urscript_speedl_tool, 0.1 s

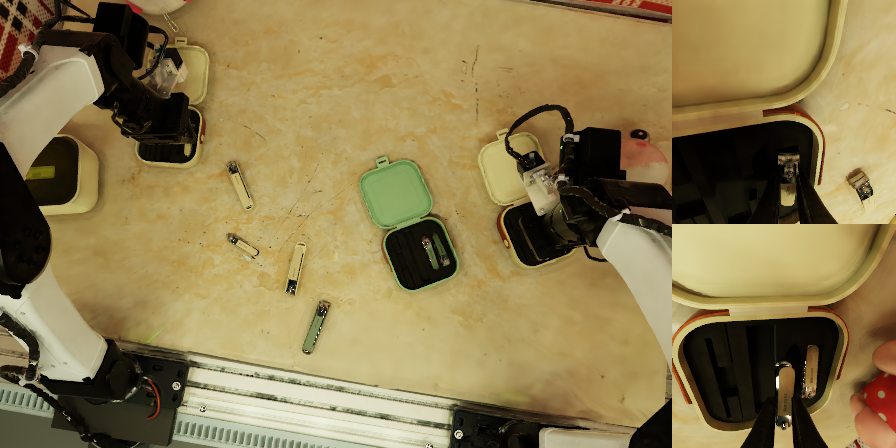R 337 708 116, 22 98 3, 91 -21 36, 11. L -253 726 282, 26 97 -4, 96 -26 -7, 11. Camera 750, 0 98 18, 100 0 0

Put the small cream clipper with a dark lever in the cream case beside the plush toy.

speedl(in_tool([0.000, 0.000, 0.000, 0.00, 0.00, 0.00]), a=5) # right
rq_move(255) # right
speedl(in_tool([0.000, 0.000, 0.000, 0.00, 0.00, 0.00]), a=5) # left
rq_move(255) # left
